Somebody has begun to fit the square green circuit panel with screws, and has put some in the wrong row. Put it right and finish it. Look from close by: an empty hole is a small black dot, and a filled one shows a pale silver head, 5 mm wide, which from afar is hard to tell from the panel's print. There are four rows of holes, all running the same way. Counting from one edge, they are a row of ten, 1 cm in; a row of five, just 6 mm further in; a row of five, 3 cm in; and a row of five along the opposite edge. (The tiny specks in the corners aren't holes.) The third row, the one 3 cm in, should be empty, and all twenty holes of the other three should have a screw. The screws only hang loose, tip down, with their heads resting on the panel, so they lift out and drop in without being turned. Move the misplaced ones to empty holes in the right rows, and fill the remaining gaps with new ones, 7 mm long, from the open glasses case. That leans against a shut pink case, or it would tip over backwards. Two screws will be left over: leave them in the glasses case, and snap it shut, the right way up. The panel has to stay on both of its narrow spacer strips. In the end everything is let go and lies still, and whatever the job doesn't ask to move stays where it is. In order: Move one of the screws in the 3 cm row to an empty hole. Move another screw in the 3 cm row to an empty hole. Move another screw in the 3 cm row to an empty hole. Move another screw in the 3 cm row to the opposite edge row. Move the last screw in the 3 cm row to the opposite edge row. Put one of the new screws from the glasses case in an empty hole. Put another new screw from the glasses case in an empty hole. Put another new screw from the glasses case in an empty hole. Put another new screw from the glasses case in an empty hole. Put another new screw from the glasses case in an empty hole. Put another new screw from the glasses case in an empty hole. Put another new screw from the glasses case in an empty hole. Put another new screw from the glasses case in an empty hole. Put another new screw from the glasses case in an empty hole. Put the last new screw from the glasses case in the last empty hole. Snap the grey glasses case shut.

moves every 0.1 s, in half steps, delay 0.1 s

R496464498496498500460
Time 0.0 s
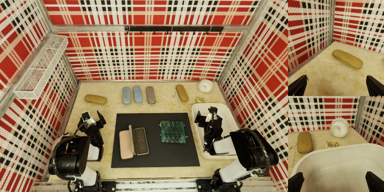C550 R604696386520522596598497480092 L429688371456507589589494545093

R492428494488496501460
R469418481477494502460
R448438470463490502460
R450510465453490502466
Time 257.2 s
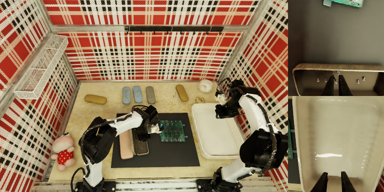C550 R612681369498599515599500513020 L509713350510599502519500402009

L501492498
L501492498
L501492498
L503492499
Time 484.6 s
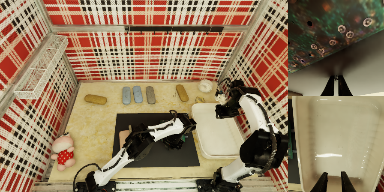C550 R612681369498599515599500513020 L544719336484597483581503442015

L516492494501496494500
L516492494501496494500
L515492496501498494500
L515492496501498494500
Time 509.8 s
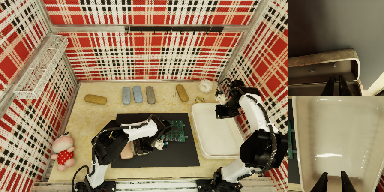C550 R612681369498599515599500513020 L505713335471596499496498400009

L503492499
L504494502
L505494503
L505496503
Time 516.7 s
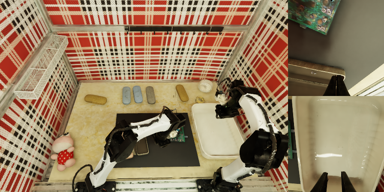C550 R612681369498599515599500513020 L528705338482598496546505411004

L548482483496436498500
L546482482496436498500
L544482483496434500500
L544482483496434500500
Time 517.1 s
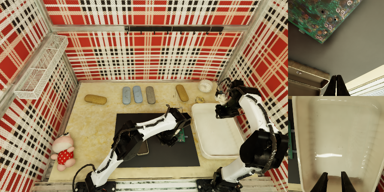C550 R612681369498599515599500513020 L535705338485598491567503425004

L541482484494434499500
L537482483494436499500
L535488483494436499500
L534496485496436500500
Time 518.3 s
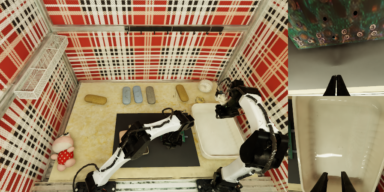C550 R612681369498599515599500513020 L545715335493598479598502479004

L511508501502496496500
L511510501502496496500
L507514499
L507508499
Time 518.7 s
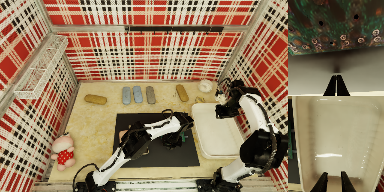C550 R612681369498599515599500513020 L545717335494598480598501480004

L509502500
L509496500
L509494500
L507494499
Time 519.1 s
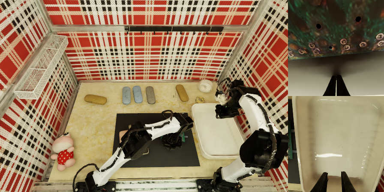C550 R612681369498599515599500513020 L546719335495598480598501480004

L507494499
L507494499
L507494499
L506494501
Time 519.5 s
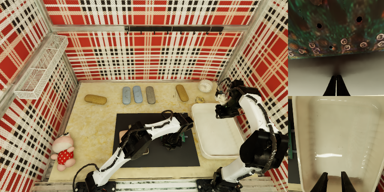C550 R612681369498599515599500513020 L546719335495598480598501481004

L504496500
hold
hold
hold
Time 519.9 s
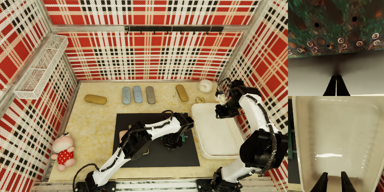C550 R612681369498599515599500513020 L546718335496598480598501481004

L500498500500500500514
L500498500500500500510
L500498500500500500505
hold
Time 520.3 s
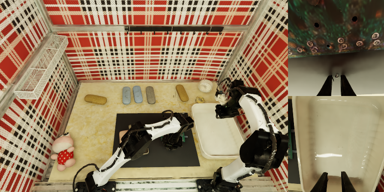C550 R612681369498599515599500513020 L546718335496598480598501481015

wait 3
L498458499505500498506
L498416499512502497506
L496406498526504493500
L495402497541506489500
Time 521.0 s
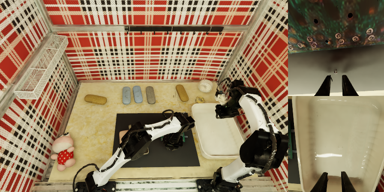C550 R612681369498599515599500513020 L547715335496598481598501481019

L489422499552506485500
L497446507558506481500
L503470517561506480500
L509480527564504478500
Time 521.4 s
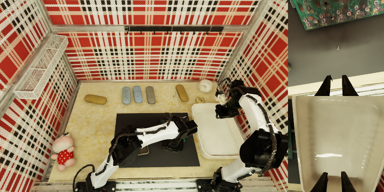C550 R612681369498599515599500513020 L544706330499600500597501475019

L513478528565504476500
L517470530567504472500
L520464532568504469500
L520462532568504469500
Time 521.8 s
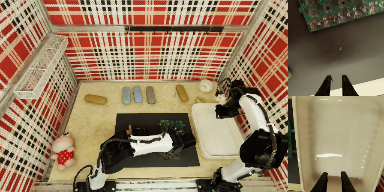C550 R612681369498599515599500513020 L542708328505597525595503470019

L518460531568504469500
L520456532568504469500
L519454529568504469500
L519452529568504469500
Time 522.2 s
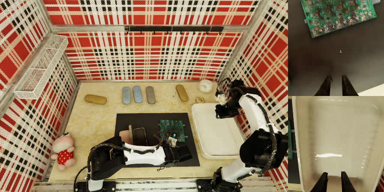C550 R612681369498599515599500513020 L542709327516585551593504465019

L518450527568504469500
L516446526569504467500
L517446528562502468500
L517446528557502470500
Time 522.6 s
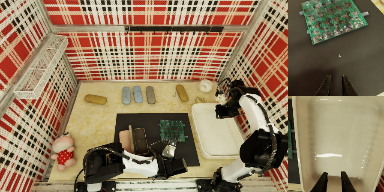C550 R612681369498599515599500513020 L541711327525570568592506460019

L521456535542498474500
L519470534530496479500
L517480530521496484500
L507496526516496490500
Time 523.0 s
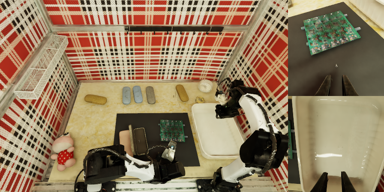C550 R612681369498599515599500513020 L544709329532556577591504459019

L499500524512496493500
L497500525512496494500
L497500525511494496500
L498502523509496495500
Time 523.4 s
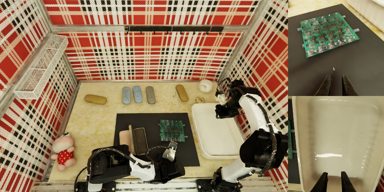C550 R612681369498599515599500513020 L546711330534553578591503458019

L498502523509496495500
L498498521509496495500
L496494518509496495500
L495492515508496497500
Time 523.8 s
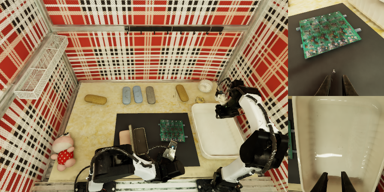C550 R612681369498599515599500513020 L546713331533553578591503459019

L493490514506496496500
L493490514506496496500
L493490514508496497500
L494490513508496497500
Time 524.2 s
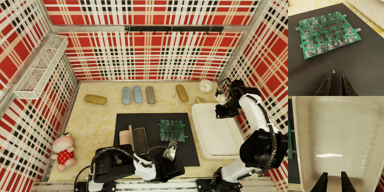C550 R612681369498599515599500513020 L546713332534552578591503459019

L493490510505496498500
L494492508
L495494506
L496496503
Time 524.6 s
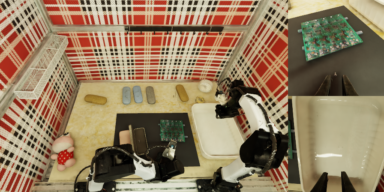C550 R612681369498599515599500513020 L546713333533551580592503460019

L500496500
L501496498
L501496498
L503496499
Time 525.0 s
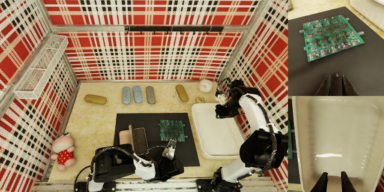C550 R612681369498599515599500513020 L545713333532550580592504461019

L503496499
L503496499
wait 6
L503496499
L503496499
L503496499
L505508504501494498500
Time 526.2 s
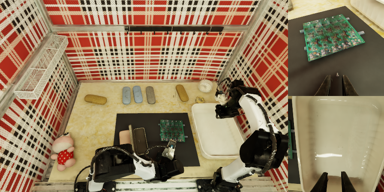C550 R612681369498599515599500513020 L545713333532550580592504461019

L505518507501488498500
L505526509501484498500
L497536507501486503500
L488542507499488506500
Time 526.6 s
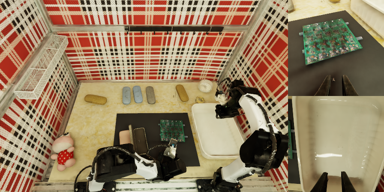C550 R612681369498599515599500513020 L547711335531549582593501464019

L488540507499488506500
L492538507500486504500
L494540508500486504500
L490544506499484506500
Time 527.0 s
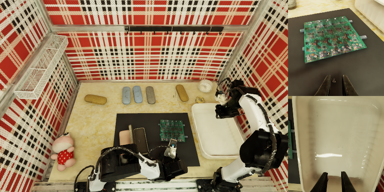C550 R612681369498599515599500513020 L548714336526549583595501470019

L488538506499488506500
L488532503501492507500
L486528502501494507500
L486526502501496507500
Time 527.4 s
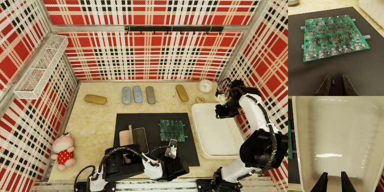C550 R612681369498599515599500513020 L548716336523549584596501473019

L487528500501496507500
L488528501501496507500
L489524499499496506500
L494514499
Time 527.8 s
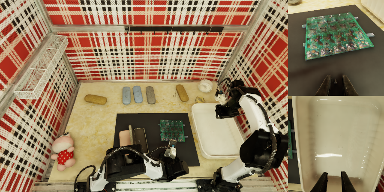C550 R612681369498599515599500513020 L546719336521550584597503474019

hold
hold
hold
hold
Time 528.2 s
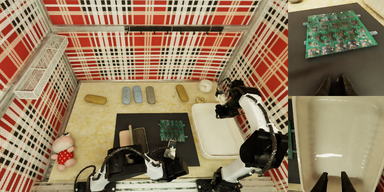C550 R612681369498599515599500513020 L546719336520549585597503475019

L500502500499502502495
L500502500499502502495
L500502500499502502494
L500502500500502500494
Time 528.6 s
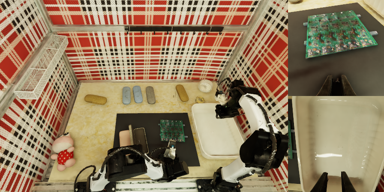C550 R612681369498599515599500513020 L546719336520549585597503475015

L500502500500502500495
L501502498500502500495
L501502498500502500495
L501502498500502500495
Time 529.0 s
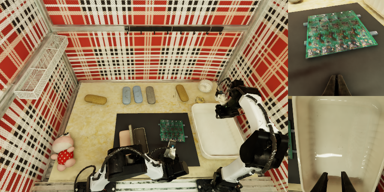C550 R612681369498599515599500513020 L546719336520549585597503475004

hold
hold
hold
L498502499500500500507
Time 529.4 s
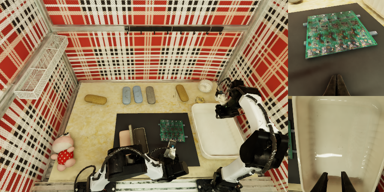C550 R612681369498599515599500513020 L546719336520549585597503475003

hold
hold
hold
L504482500500500496500
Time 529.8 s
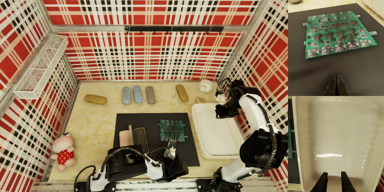C550 R612681369498599515599500513020 L546719336521549585597503475003

L508462502501500489500
L511452501502500487500
L513442502501500485500
L512418503492510494500
L508400506483520507500
L508406506476528517500
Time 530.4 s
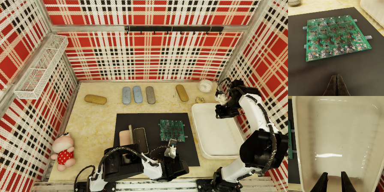C550 R612681369498599515599500513020 L547714336524550583596501472003

L508422511472532522500
L502460505470536530500
L496486500467540537500
L496492498465542536500
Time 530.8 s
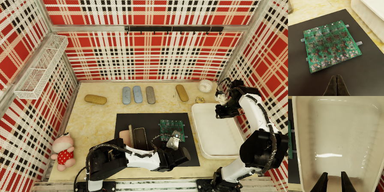C550 R612681369498599515599500513020 L548704339528563573591506460003

L501482498466542533500
L503478499466542528500
L502480496466542528500
L498488495467542531500
